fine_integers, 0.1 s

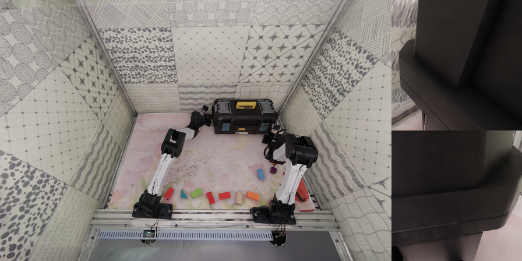R 496 -399 53, 95 -16 -26, -16 -99 0, 0. L 634 -14 68, 70 -70 -13, -69 -71 15, 0. Camera -151 56 895, 61 4 -79, 4 -100 -2
49614,-39872,5296,24080,-2010,18545,0,63393,-1422,6768,18997,-6265,15589,0

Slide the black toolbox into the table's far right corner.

50212,-41133,4528,24384,-1761,18327,0,61811,-5052,6111,18848,-6544,15067,0
